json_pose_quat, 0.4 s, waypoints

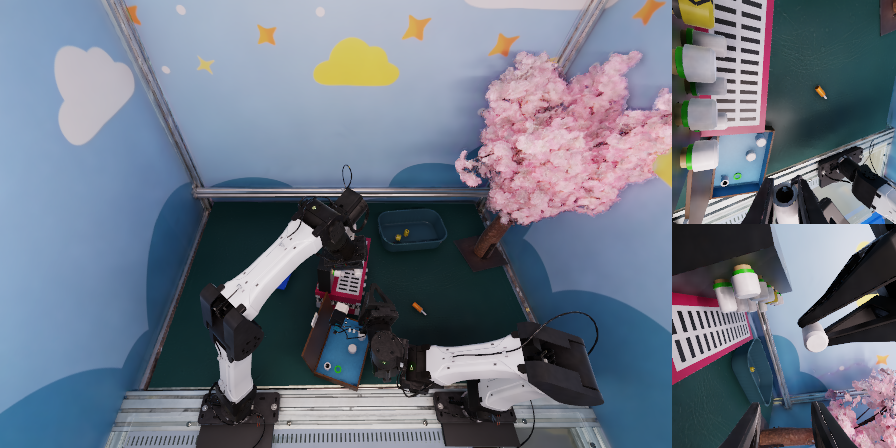R 220 -36 222, 100 7 -4, 6 -23 97, 37. L 278 2 255, 10 -39 -91, -7 -92 39, 18. Camera -131 65 903, 65 -1 -76, -1 -100 1
{"right": {"position": [0.220, -0.036, 0.222], "rotation": [0.411, 0.552, 0.466, 0.557], "gripper": 0.037}, "left": {"position": [0.278, 0.002, 0.255], "rotation": [0.201, 0.978, -0.022, 0.056], "gripper": 0.018}}

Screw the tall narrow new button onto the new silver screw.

{"right": {"rotation": [0.411, 0.552, 0.465, 0.557], "gripper": 0.038}, "left": {"position": [0.283, -0.019, 0.237], "rotation": [0.209, 0.977, 0.028, 0.046], "gripper": 0.000}}
